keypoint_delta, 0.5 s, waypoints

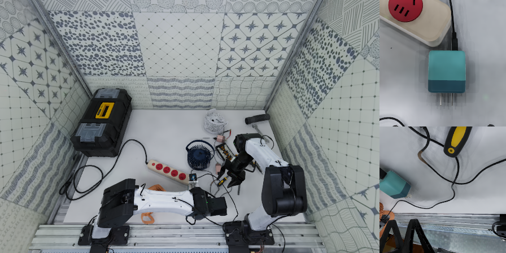R 157 767 293, -48 81 -34, 82 26 -51, 50. L 20 816 235, -7 87 48, 99 2 11, 66. Camera 884, 0 78 62, 100 0 0

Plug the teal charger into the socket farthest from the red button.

R498495490500495488492491490 L500500500496500499504500501
